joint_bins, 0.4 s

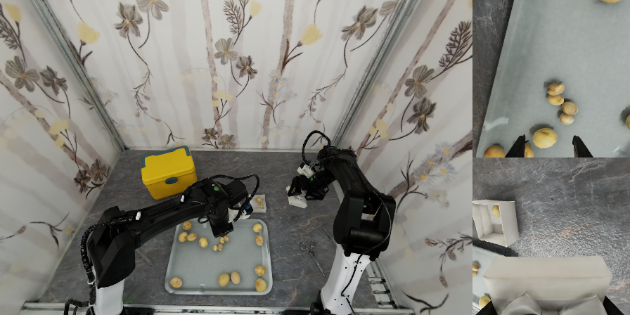R joints -10 118 101 -76 -25 -11, 391 -296 116, 2 43 -90, 0 -90 -43, 72. L joints -49 115 97 -68 2 17, 257 -1 101, 3 -5 -100, -93 -38 -1, 38. Camera -44 -50 803, 68 0 -73, 1 -100 1

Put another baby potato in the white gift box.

128 128 128 128 128 128 186 128 122 122 122 128 133 105
